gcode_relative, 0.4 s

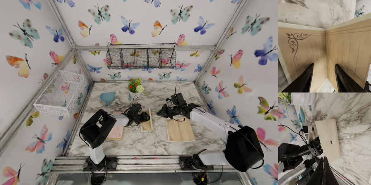R 286 -83 135, 20 69 -70, -20 -67 -72, 0. L 296 -7 32, 24 -72 -66, -5 -68 73, 50. Camera -52 60 796, 63 0 -77, -1 -100 0

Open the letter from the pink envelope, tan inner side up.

T1 G91 G1 X-4.3 Y-22.0 Z10.4 A-12.5 B-4.5 C7.2 S15.5
T2 G91 G1 X0.4 Y-17.2 Z11.5 A5.4 B-0.1 C-0.3 S88.8
